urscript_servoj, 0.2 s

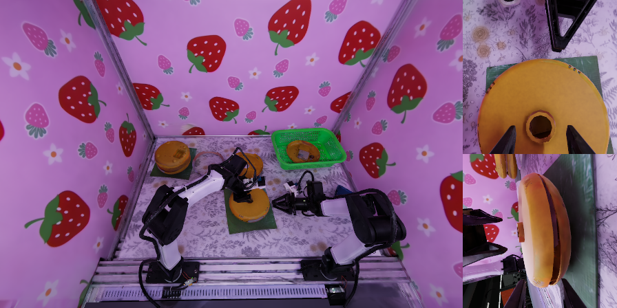R joints 6 94 26 15 -68 41, 256 -129 65, 16 94 -31, -6 -30 -95, 33. L joints -38 103 75 -38 26 44, 279 -10 107, 2 -58 -82, -100 -3 0, 49. Camera -118 77 874, 64 -1 -77, -1 -100 0
servoj([0.0988, 1.6358, 0.4492, 0.2618, -1.1873, 0.7098]) # right
rq_move(166) # right
servoj([-0.6656, 1.7899, 1.3027, -0.6576, 0.4491, 0.7727]) # left
rq_move(122) # left

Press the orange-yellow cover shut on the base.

rq_move(164) # right
servoj([-0.6650, 1.7913, 1.2963, -0.6550, 0.4516, 0.7743]) # left
rq_move(121) # left
